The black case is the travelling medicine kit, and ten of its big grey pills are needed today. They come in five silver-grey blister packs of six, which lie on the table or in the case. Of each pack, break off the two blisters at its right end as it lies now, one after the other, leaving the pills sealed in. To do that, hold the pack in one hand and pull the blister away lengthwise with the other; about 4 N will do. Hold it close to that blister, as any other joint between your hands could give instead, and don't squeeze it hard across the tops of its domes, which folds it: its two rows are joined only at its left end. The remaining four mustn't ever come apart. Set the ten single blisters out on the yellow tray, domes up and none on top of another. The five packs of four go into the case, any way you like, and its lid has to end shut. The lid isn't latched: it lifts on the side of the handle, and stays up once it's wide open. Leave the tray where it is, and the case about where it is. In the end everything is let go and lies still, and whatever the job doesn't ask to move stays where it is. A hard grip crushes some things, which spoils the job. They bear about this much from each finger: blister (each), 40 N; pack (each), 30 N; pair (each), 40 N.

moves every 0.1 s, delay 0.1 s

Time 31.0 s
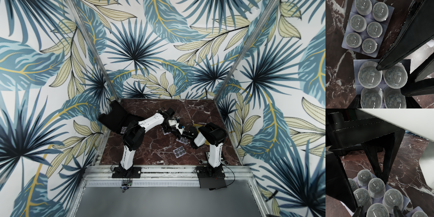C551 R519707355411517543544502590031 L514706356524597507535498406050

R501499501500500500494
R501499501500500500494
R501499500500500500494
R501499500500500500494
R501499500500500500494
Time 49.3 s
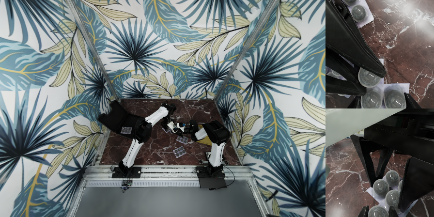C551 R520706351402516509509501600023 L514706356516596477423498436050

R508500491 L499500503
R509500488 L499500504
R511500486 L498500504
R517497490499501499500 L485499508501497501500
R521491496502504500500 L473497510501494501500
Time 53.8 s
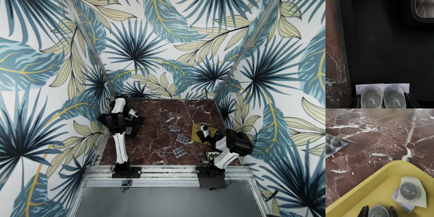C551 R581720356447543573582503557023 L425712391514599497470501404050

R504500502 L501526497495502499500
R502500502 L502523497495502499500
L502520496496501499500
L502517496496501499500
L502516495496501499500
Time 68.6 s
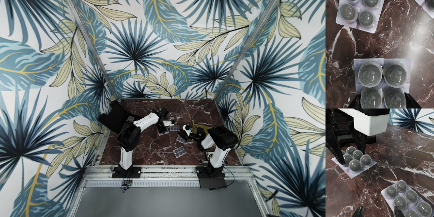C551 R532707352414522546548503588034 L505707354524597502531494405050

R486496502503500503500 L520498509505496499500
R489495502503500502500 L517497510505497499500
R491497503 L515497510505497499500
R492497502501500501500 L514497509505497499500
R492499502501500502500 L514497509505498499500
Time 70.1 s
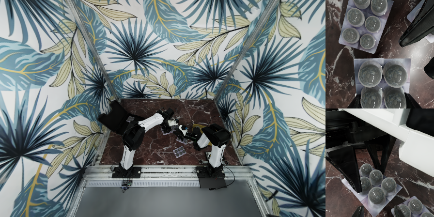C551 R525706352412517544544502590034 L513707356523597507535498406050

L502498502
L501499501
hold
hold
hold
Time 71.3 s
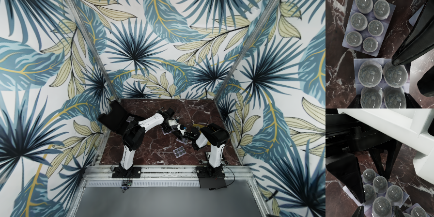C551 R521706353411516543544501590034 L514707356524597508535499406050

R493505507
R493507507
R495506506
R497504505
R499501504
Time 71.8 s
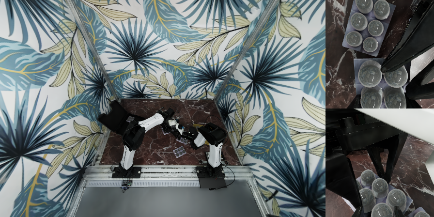C551 R519707354411516543544501590034 L514707356524597508535499406050

R499500503
R499500503
R500501502
hold
hold
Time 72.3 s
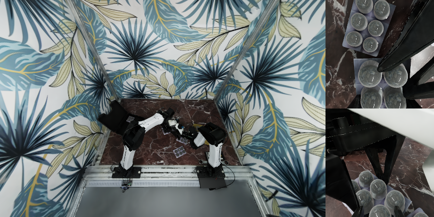C551 R518707355412517544545502590034 L514707356524597508535499406050

hold
hold
hold
hold
R500499501501499500495
R500499501501499500495
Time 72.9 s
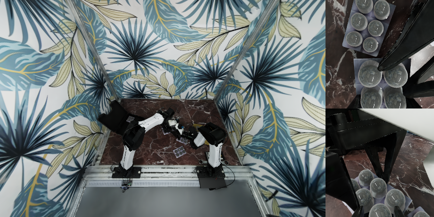C551 R518708355412517544545502590031 L514707356524597508535499406050

R500499501501500500494
R501500500500500500494
R501500500500500500494
R501500500500500500494
R500500499500500500494
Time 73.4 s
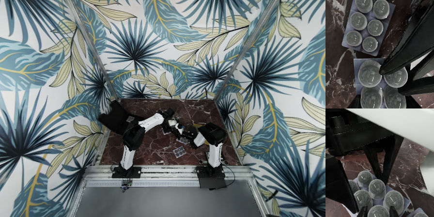C551 R518707355412517544545502590023 L514707356524597508535499406050

R500500499500500500494
R500500499500500500495
R500500500500500500495
R501500500500500500507
hold
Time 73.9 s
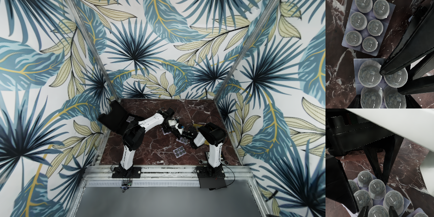C551 R518707355412517544545502590023 L514707356524597508535499406050

R502500500
R503500500
R505500501
R507500502
R510500503
R511500503
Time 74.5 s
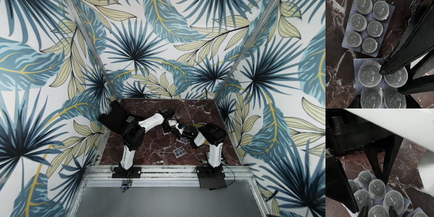C551 R519707355411517543544502590023 L514707356525597508535499406050

R514501504 L498500500
R517501505 L496500500
R528502508500502498500 L496501500499507501500
R538503511499504497500 L495502499499515502500
R547504511498507496500 L494503498498520502500
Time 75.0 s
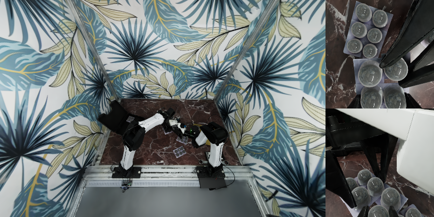C551 R527708358412517545546503589023 L515705357525596508531500405050

R544499505498506496500 L498505498498522501500
R535497498499503496500 L500507497498520501500
R535498497498504496500 L501508497498520500500
R537501497497504496500 L501507497498520500500
R540503497496505495500 L501506498498520499500
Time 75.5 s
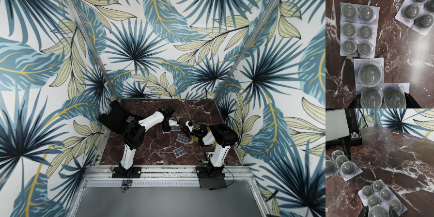C551 R545707362419522555557503582023 L514705357525597502508499400050

R541503498496506495500 L501506498498520499500
R540503496496505495500 L501507497498520500500
R539504495495505496500 L501507497498520500500
R540505495495505496500 L501508496497520500500
R539505495495505496500 L500508496497520500500
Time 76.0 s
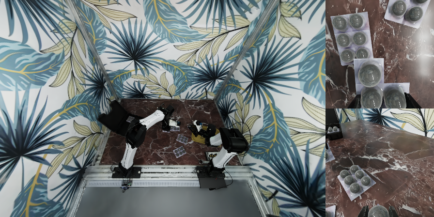C551 R563708364430529565568503573023 L514705357525597497485501401050

R538504496495505496500 L499508496497520499500
R538502498495505496500 L499507496497520499500
R539500500496505496500 L499507496497520499500
R539500499496504496500 L500507496497520500500
R538502498496504496500 L500507495496521500500
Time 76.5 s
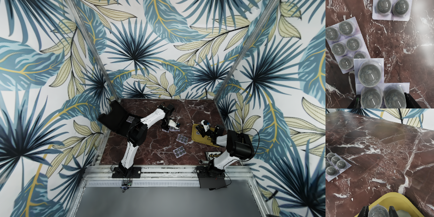C551 R582709365441537572578503563023 L514704358524597492464501407050

R535503498496504497500 L500508494496522500500
R529502498497503497500 L499508494495520500500
R520507498 L498508493495520500500
R512512498499500499500 L497508493495520500500
R507516497 L497508492495519500500
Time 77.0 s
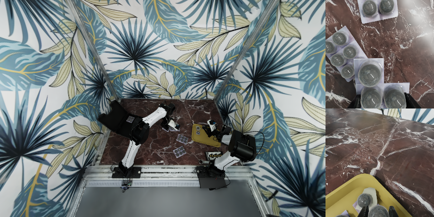C551 R595712366449543575583501556023 L515704358521597487443501418050

R503514498 L497508492495517500500
R502510499 L497508492495514500500
R500507500502498500500 L498508493495512500500
R499506500503498500500 L498508493495510501500
R498506499502498500500 L498508493495509501500
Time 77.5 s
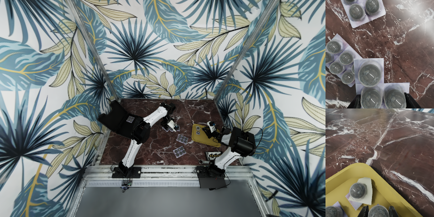C551 R596718365450544574583502555023 L514704358519597483430501429050

R498507499502498501500 L498509493495509501500
R497507498 L497509492495508501500
R497505497 L498509493495506501500
R497502497 L498509493495504501500
R497499497 L498508494495502501500
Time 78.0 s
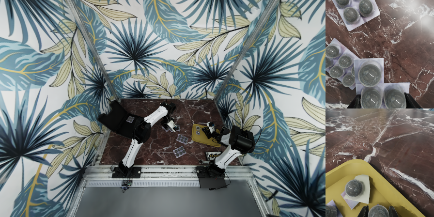C551 R596720366450544574583502555023 L514704358517597482425501434050

R497499497 L498509493495502501500
R497500497 L498509493495501501500
R497500497 L499508494495501500500
R497500497 L499505495497500500500
R498500497 L499503497
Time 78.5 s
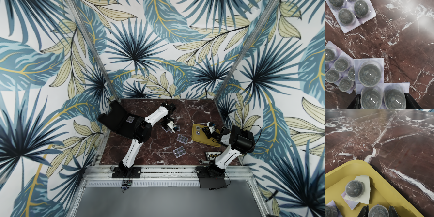C551 R596720365449543574583502556023 L514706357516596478424498435050

R498500498 L499501498
L499501498
hold
hold
hold
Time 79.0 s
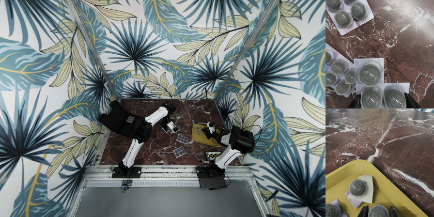C551 R596720365448543574582502557023 L513707356516596477424497435050

L500498501
L500498502
L501498502
L501497502
L501497502
L501497501
L501497501
L501497501
L501497501
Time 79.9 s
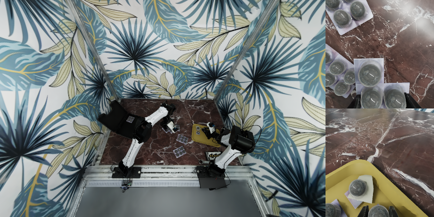C551 R596720365448543574582502557023 L513707356516596477424497435050

L500497501
L501497501
L500497501
R500500500500500500514 L500497501
R500500500500500500511 L500498501
R500500500500500500507 L500498501
L500498501
L500498501
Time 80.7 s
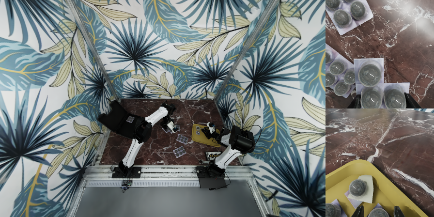C551 R596720365448543574582502557034 L513707356516596477424497435050

L500498501
R499487500 L501498501
R497473500500499500500 L500498501
R485467498501494501500 L500498500
R475467496502490502500
R462479493501485505500
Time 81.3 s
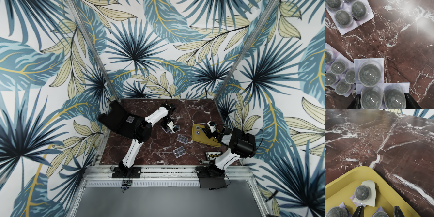C551 R592712364444541572579501561034 L514707357517596478424498435050

R454488490501482506500
R458491491502483506500
R457490491503482506500
R455491489503482506500
R458492489503483506500
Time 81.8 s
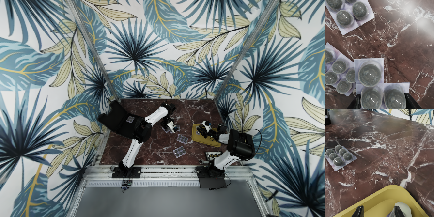C551 R575709361427536558564504577034 L514706357517596478424498435050

R457493489503482506500
R457493490503482506500
R459493491503483506500
R459491492504483506500
R458490493504483507500
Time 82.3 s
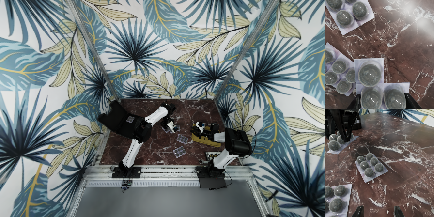C551 R559709356414530541544505589034 L514706357517596478424498435050

R461490494503484506500
R460489495503484507500
R459487496504483507500
R461488497504484507500
R460488496504485506500
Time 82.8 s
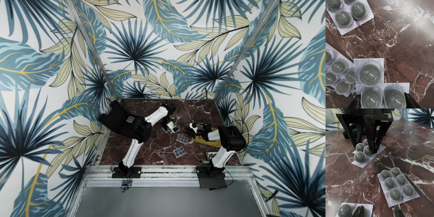C551 R543708353405523522523505597034 L513707356516596477424498435050

R459488497504486506500
R463489498503487505500
R465491501502491504500
R469492504502495504500
R471494504501497503500
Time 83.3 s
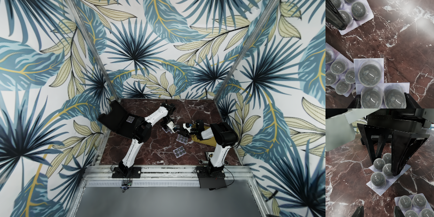C551 R530707350402518508508503600034 L513707356516596478424498435050

R479495506
R483494510
R485495511502503500500
R485497511
R486498510
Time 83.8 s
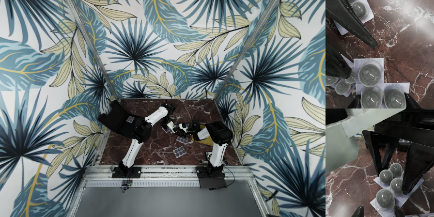C551 R524707350401516505505502600034 L513707356516596478424498435050

R488498510
R489500510
R489501509
R488501508
R491499507
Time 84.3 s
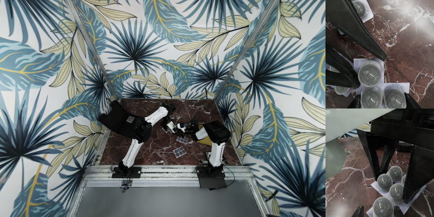C551 R520708351402516506506502600034 L513707356516596478424498435050

R493498507
R495499506
R495499506
R496499506
R496499506
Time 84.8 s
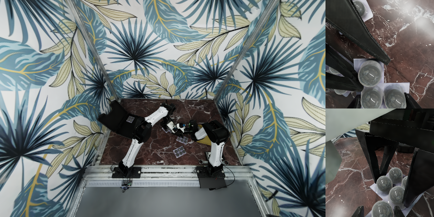C551 R519707351402516506507502600034 L513707356516596478424498435050

R497499505
R498499504
R499499503
hold
hold
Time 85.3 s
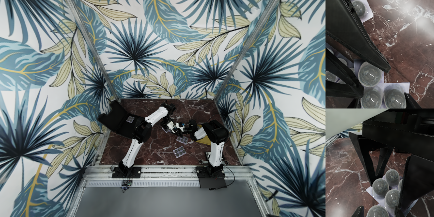C551 R519707352402517508508502600034 L513707356516596478424498435050

hold
hold
R500500499500499500495
R500500499500499500495
R500500499500499500494
R501501499499499500494
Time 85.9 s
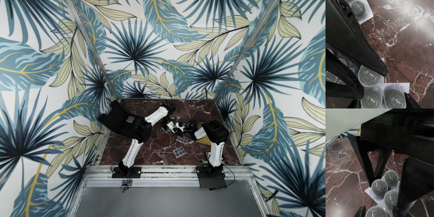C551 R519707353402517508508502600029 L513707356516596478424498435050

R501501498499499500494
R500501499500499500494
R500500499500500500494
R501500500500500500494
R501500500500500500495
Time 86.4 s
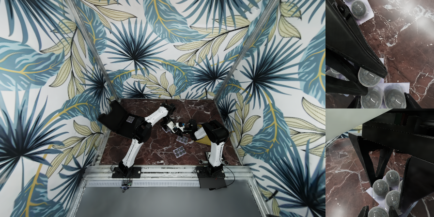C551 R519707352402517507508502600023 L513707357516596478424498435050

R501500500500500500495
R500500500500500500507
R500500500
R502500498
R503500497
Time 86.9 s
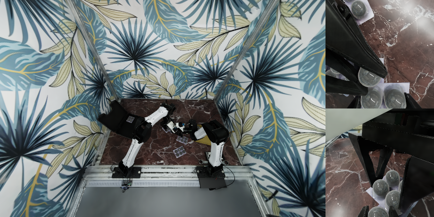C551 R519707352402516507507502600023 L513707357516596478424498435050

R505500495
R506500493
R507501490
R508501488
R511501486
R513501484 L499500503
R520502483498502499500 L482499505501497502500
